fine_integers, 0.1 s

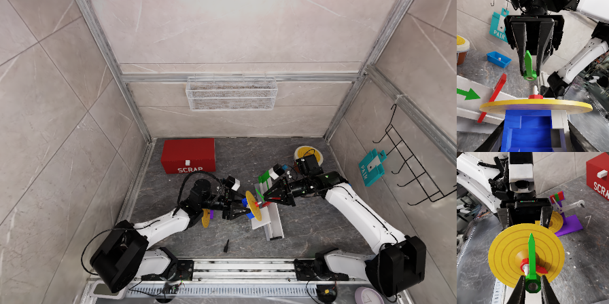R 204 -82 254, -9 92 -39, 91 -9 -41, 17. L 184 -5 223, -6 -99 -9, -91 2 41, 56. Camera -116 60 901, 64 0 -77, 0 -100 0
20356,-8248,25389,-16732,-11508,-6481,1722,18401,-485,22284,14264,-9788,8097,5594

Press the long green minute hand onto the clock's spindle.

19917,-8064,25256,-16312,-11371,-6278,0,18404,-483,22284,14265,-9788,8098,1578
